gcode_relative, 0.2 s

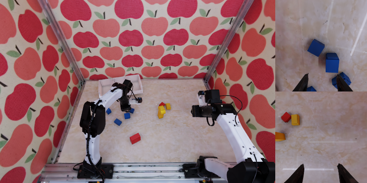R 286 -308 186, 49 0 -87, -2 -100 -1, 59. L 382 132 88, 8 -11 -99, -98 -16 -6, 49. Camera -126 43 883, 64 2 -77, 0 -100 -2

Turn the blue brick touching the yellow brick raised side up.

T1 G91 G1 X0.0 Y0.0 Z0.0 A0.0 B0.0 C0.0 S59.6
T2 G91 G1 X-1.7 Y-3.6 Z0.2 A-0.3 B0.1 C0.0 S47.8
